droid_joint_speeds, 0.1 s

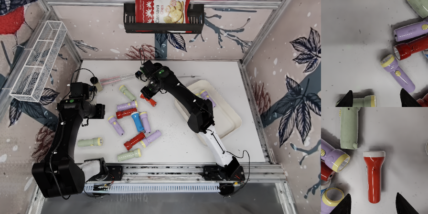R joints 42 145 146 -70 -3 -7, 415 79 107, 21 27 -94, 76 -65 -2, 60. L joints 7 71 58 -57 4 7, 266 330 152, 33 -1 -94, 0 -100 1, 61. Camera -90 32 911, 46 -2 -89, 0 -100 2

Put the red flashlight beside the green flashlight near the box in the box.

[0.00, 0.00, 0.02, 0.00, 0.01, 0.01, 0.35, 0.00, 0.00, 0.00, 0.00, 0.00, 0.00, 0.34]
